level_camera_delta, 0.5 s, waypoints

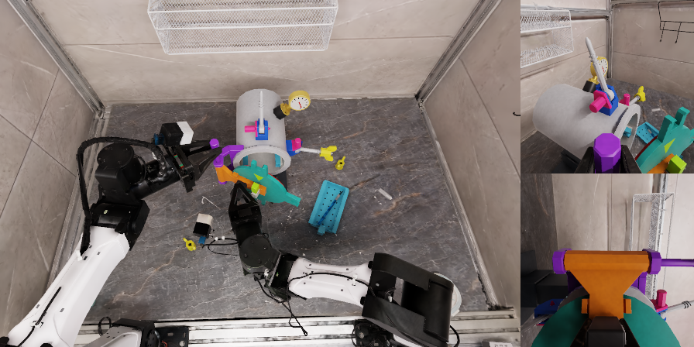R -48 634 279, -24 0 97, 0 -100 1, 22. L -98 525 326, 83 9 54, 55 0 -84, 17. Camera 838, 0 89 45, 100 0 0

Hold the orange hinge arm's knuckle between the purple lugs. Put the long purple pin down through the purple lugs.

R500500500500500500489 L499524501500500500499
